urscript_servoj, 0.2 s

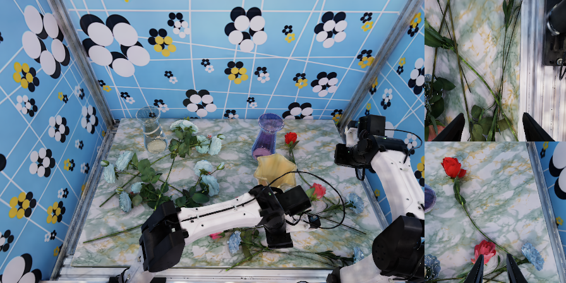R joints -10 90 84 -54 0 0, 384 -381 207, 49 -9 -87, -20 -98 -1, 26. L joints -69 116 104 -56 7 19, 149 -145 135, 1 -37 -93, -100 -1 -1, 65. Camera -114 67 888, 64 0 -77, 1 -100 0
servoj([-0.1800, 1.5659, 1.4641, -0.9410, -0.0033, 0.0007]) # right
rq_move(184) # right
servoj([-1.2100, 2.0256, 1.8071, -0.9825, 0.1142, 0.3321]) # left
rq_move(76) # left

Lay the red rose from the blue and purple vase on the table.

rq_move(182) # right
servoj([-1.1858, 1.9621, 1.9025, -1.1836, 0.1270, 0.3637]) # left
rq_move(0) # left
